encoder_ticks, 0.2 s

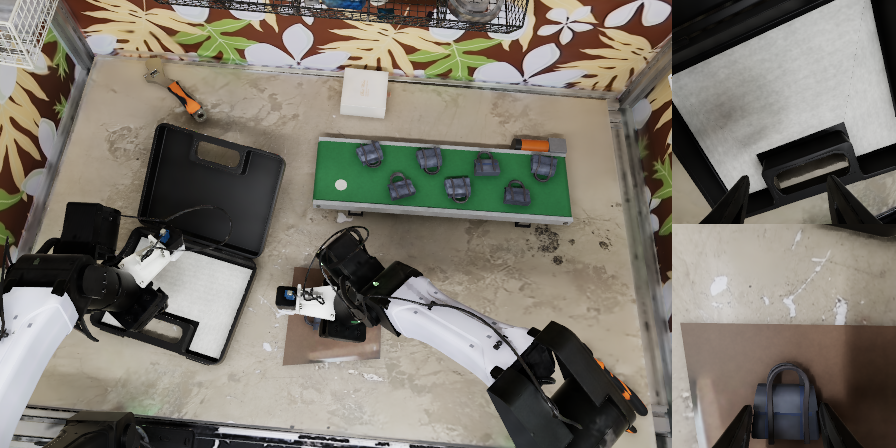R joints 46 108 65 -29 -17 -42, 228 17 28, -3 41 -91, 100 2 -3, 48. L joints 3 72 46 -55 7 36, 224 298 90, 15 -11 -98, -57 -82 1, 55. Camera 62 -3 875, 37 2 -93, 8 -100 1
2575,3280,2783,1713,1853,1569,48,2079,2865,2573,1428,2127,2459,55

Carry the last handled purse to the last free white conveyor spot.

2582,3282,2777,1721,1874,1583,47,2079,2865,2573,1428,2127,2459,54
